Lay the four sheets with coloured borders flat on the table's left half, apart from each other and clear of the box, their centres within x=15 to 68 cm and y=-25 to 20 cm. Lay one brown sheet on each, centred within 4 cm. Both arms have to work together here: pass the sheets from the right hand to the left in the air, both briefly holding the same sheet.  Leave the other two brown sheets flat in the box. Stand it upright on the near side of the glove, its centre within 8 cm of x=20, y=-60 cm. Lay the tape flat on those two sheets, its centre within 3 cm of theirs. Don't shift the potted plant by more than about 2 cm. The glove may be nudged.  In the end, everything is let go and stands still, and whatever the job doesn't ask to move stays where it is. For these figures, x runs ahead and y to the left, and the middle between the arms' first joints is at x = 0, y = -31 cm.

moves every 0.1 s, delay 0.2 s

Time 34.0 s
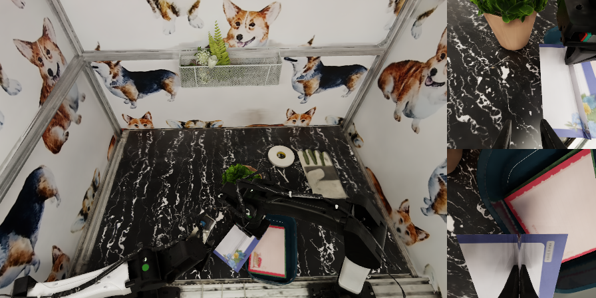C550 R525701322500600499577499436003 L492691315544565562581500441033

R500492498500504499499
R499492498500503500499
R499493498
R500496498
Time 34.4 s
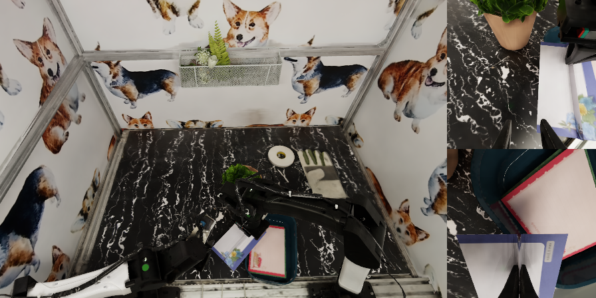C550 R525700322501600499573499431003 L492691315544565562581500441033

R500497499
R499497500
R499497500
hold
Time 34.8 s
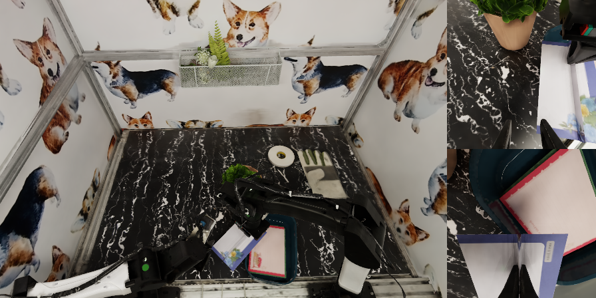C550 R525700321501600499572498430003 L492691315544565562581500441033

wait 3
L509501496500502500500
L517501491500504500500
L533501483500507500500
L545498479501509498500
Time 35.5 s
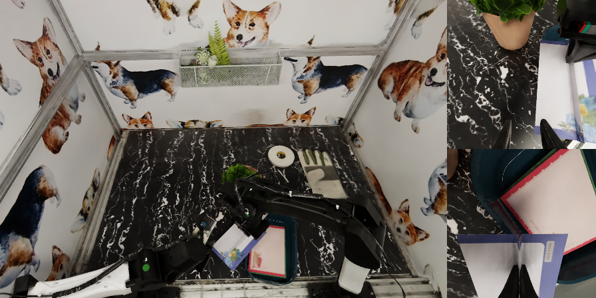C550 R525699321501600499572498430003 L493692313545566560580501440033

L543500486501507496500
L535502495501503494500
L523507504501500494500
L518509508501499494500
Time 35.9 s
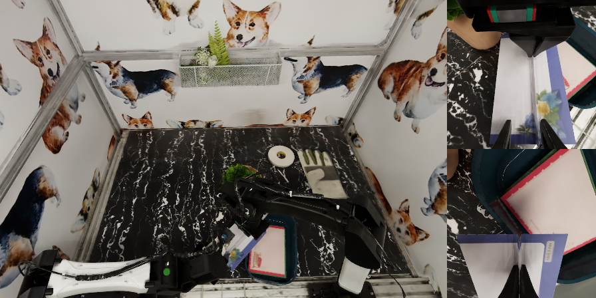C550 R525699321501600499572499430003 L505695306548569554571504430033

L513514510501499495500
L509519510501499497500
L505515507501500498490
R499501499 L501513503500501500490
